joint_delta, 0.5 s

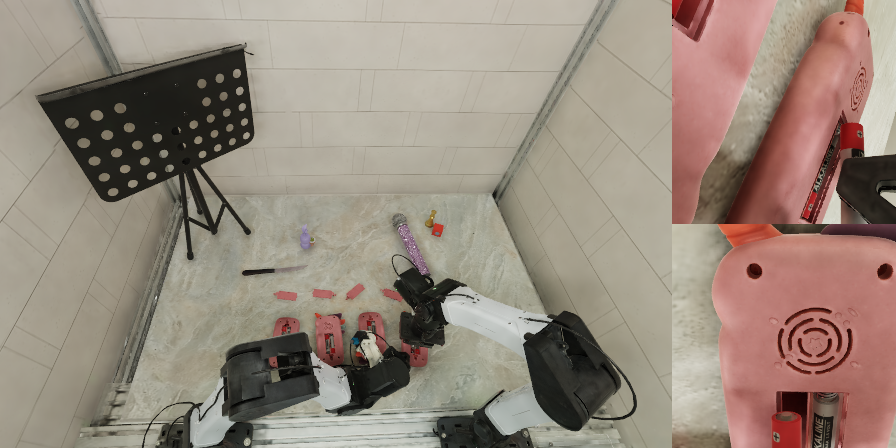R joints 30 87 47 -49 -1 41, 206 -180 46, 1 2 -100, -17 -98 -2, 9. L joints -77 119 51 33 -24 -105, 170 -152 32, 55 -65 -53, 35 -40 85, 0. Camera -106 53 902, 63 -4 -78, -3 -100 3

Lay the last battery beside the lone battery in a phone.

R499509488508495499491 L500498501485500500500
